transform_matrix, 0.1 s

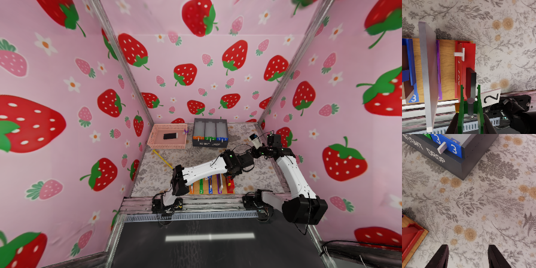R 290 -275 204, 56 32 -76, 50 -87 0, 45. L 140 -108 208, 22 -22 -95, 1 -97 23, 22. Camera -119 87 893, 63 -2 -77, -3 -100 0
right matrix: 0.663 0.499 0.559 0.290 0.379 -0.867 0.324 -0.275 0.646 -0.003 -0.763 0.204; gripper: 0.045
left matrix: 0.975 0.015 0.223 0.140 0.065 -0.974 -0.218 -0.108 0.214 0.227 -0.950 0.208; gripper: 0.022

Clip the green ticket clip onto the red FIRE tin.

right matrix: 0.662 0.500 0.558 0.290 0.379 -0.866 0.326 -0.275 0.646 -0.005 -0.763 0.204; gripper: 0.046
left matrix: 0.974 -0.003 0.226 0.139 0.047 -0.975 -0.219 -0.113 0.221 0.224 -0.949 0.204; gripper: 0.015
